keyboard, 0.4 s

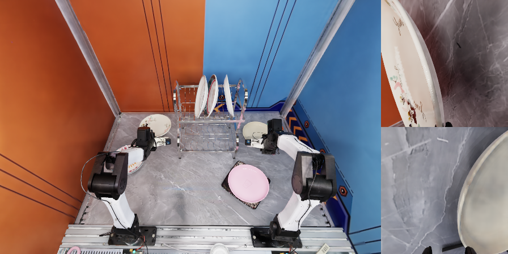R 390 816 531, 9 91 41, 13 -42 90, 27. L -237 808 599, 1 61 80, 0 80 -61, 4. Camera 889, -2 77 64, 100 2 0

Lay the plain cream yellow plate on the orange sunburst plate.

R> w1 x1 L> x4
